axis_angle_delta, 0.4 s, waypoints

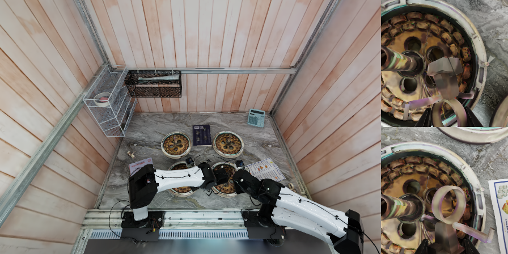R 165 -190 93, 56 12 -82, 22 -98 1, 33. L 174 39 99, 43 23 -87, 49 -87 1, 31. Camera -138 49 907, 64 1 -77, 0 -100 -2

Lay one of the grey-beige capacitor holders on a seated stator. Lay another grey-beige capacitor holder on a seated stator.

right position: 1.6 0.1 -1.3; rotation: 0.36 -0.49 -0.79 3.4; gripper: 0.0
left position: 0.5 0.5 -2.1; rotation: 0.76 -0.30 0.58 0.9; gripper: 0.0
